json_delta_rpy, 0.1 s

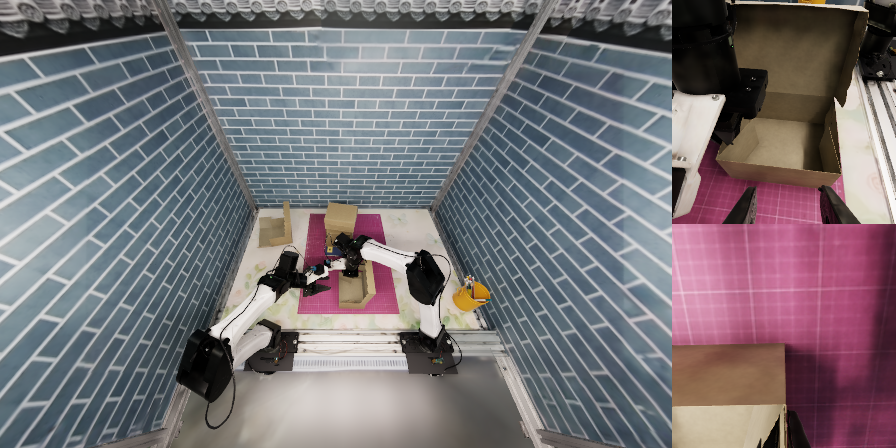R 268 5 60, 0 16 -99, 100 -1 0, 6. L 183 93 152, 10 -89 -45, -99 -11 1, 41. Camera -123 62 884, 64 -1 -76, 0 -100 1

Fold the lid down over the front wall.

{"right": {"grip": 0.18}, "left": {"grip": 0.43}}
